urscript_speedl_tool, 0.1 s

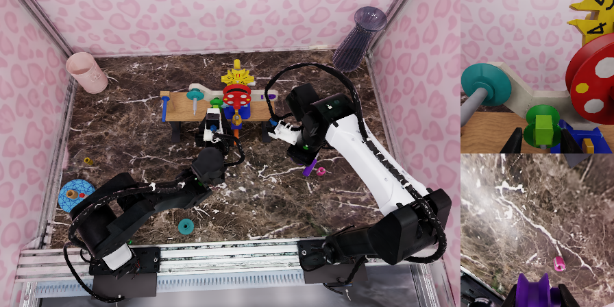R 195 725 262, 0 100 0, 55 0 84, 35. L -41 683 370, 0 0 100, 100 1 0, 34. Camera 879, 0 94 34, 100 0 0

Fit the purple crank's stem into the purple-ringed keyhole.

speedl(in_tool([0.000, 0.000, 0.000, 0.00, 0.00, 0.00]), a=5) # right
rq_move(197) # right
speedl(in_tool([-0.018, 0.018, -0.144, -0.09, -0.04, 0.04]), a=5) # left
rq_move(160) # left
